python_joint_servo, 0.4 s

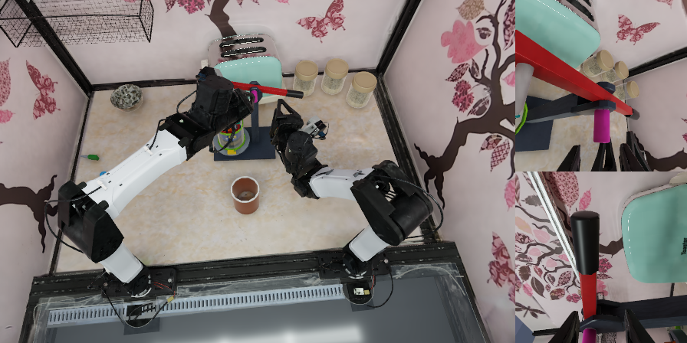R joints 35 91 36 58 27 101, 405 -128 240, 99 12 5, 3 22 -97, 40. L joints -41 98 89 -19 -7 -59, 395 -35 292, 73 -49 -47, -1 -70 71, 31. Camera -133 -28 915, 45 -3 -89, -8 -100 -1
right.servo_j([0.618, 1.594, 0.624, 1.020, 0.468, 1.764])
right.gripper.move(0.040)
left.servo_j([-0.712, 1.716, 1.546, -0.327, -0.121, -1.023])
left.gripper.move(0.031)

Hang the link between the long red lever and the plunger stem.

right.servo_j([0.647, 1.522, 0.575, 1.025, 0.497, 1.760])
left.servo_j([-0.726, 1.635, 1.503, -0.378, -0.117, -1.026])
left.gripper.move(0.032)
